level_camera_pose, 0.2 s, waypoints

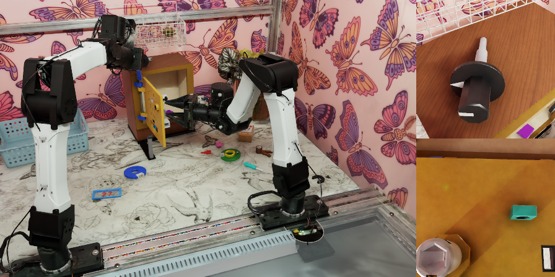R -128 534 1099, -97 -1 25, 0 100 2, 42. L -232 397 1165, 19 44 88, 98 0 -22, 3. Camera 715, 0 51 86, 100 0 0
R468633525403499525500600502042 L442599541519544588598500478003

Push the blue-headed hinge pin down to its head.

R470628525404493525495599511043 L442603541519547586598500478002
